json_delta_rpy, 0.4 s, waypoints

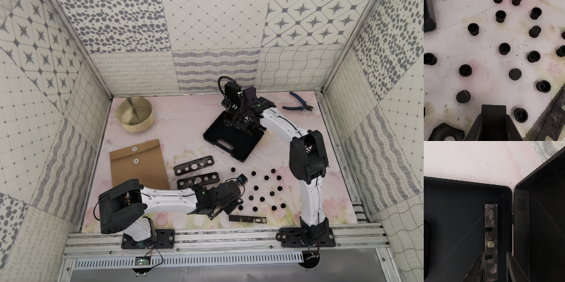R 496 -66 103, 48 27 -83, 79 -56 27, 25. L 144 -32 62, 35 -50 -79, -79 -61 4, 24. Camera -139 38 977, 51 2 -86, -1 -100 -2

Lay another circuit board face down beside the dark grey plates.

{"right": {"position": {"x": -2.5, "y": -5.0, "z": -19.3}, "rotation": {"roll": -2.6, "pitch": 2.1, "yaw": 0.6}, "grip": 0.27}, "left": {"position": {"x": 2.4, "y": 6.7, "z": -13.0}, "rotation": {"roll": 2.7, "pitch": -0.9, "yaw": 0.3}, "grip": 0.14}}
